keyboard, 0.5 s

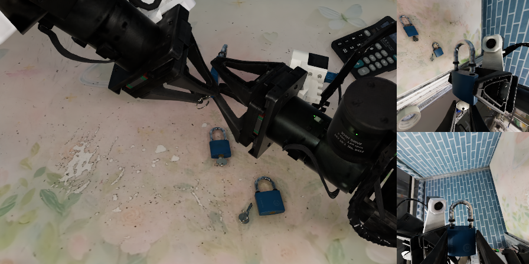R 22 402 346, -76 -2 65, -11 99 -10, 37. L -2 390 319, 69 73 -4, 72 -69 -12, 19. Camera 716, -1 83 56, 100 1 0

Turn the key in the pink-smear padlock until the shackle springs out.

R> a1 s1 x37 L> d1 s2 x6
